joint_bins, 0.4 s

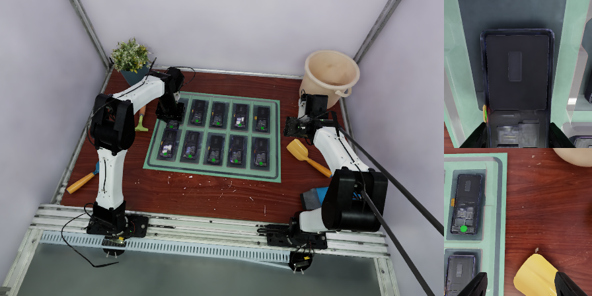R joints -1 82 55 -27 -1 2, 370 -309 122, 55 -1 -83, -4 -100 -2, 62. L joints -17 128 104 -63 -1 -15, 428 177 40, 5 0 -100, -5 -100 0, 52. Camera -147 -45 872, 48 1 -88, 6 -100 2

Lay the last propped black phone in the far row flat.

128 128 128 128 128 128 179 128 129 131 126 128 128 139
